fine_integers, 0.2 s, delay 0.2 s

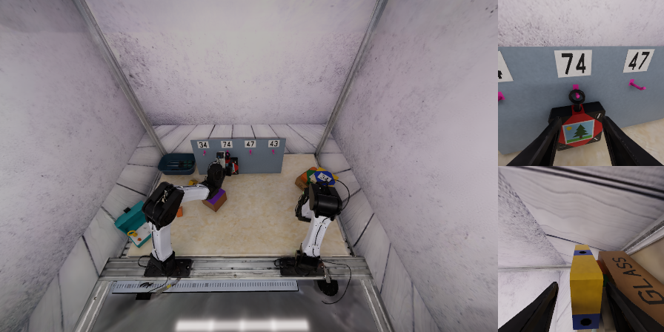R 381 -493 114, 62 -78 -3, -1 4 -100, 64. L 512 68 192, 98 -17 -14, -16 -99 3, 55. Camera -142 -67 893, 66 0 -75, 0 -100 0
38132,-49316,11447,-6377,18687,-17962,6369,51188,6847,19160,22732,-1565,19650,5469

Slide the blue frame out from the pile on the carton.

38337,-49841,11058,-6550,18793,-18105,6348,51191,6849,19186,22726,-1562,19655,5464
